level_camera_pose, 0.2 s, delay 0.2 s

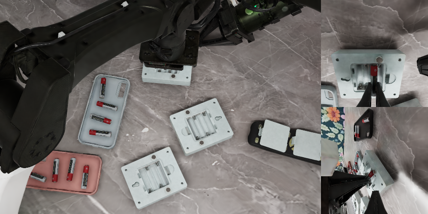R 60 667 392, -83 53 -17, 48 84 27, 0. L -1 680 349, 2 99 12, 99 -1 -11, 9. Camera 723, -3 94 35, 100 3 0
R515667348417553483548584527000 L500670337502599512599499489009

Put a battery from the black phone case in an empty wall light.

L499670337502599512599500489024
